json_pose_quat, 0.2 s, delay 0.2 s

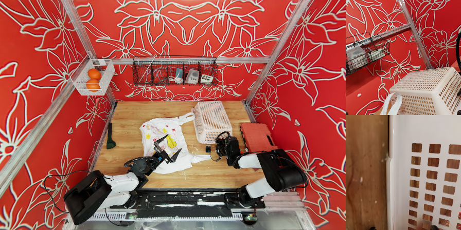R 335 -225 29, 77 18 -61, 61 5 79, 46. L 219 72 239, 65 -72 25, -60 -68 -41, 90. Camera -126 68 875, 64 1 -77, 0 -100 -1
{"right": {"position": [0.335, -0.225, 0.029], "rotation": [0.258, 0.589, 0.677, 0.357], "gripper": 0.046}, "left": {"position": [0.219, 0.072, 0.239], "rotation": [0.156, 0.490, -0.365, 0.776], "gripper": 0.090}}

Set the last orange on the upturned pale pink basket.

{"right": {"position": [0.331, -0.235, 0.069], "rotation": [0.283, 0.585, 0.668, 0.361], "gripper": 0.053}, "left": {"rotation": [0.157, 0.489, -0.365, 0.777], "gripper": 0.091}}
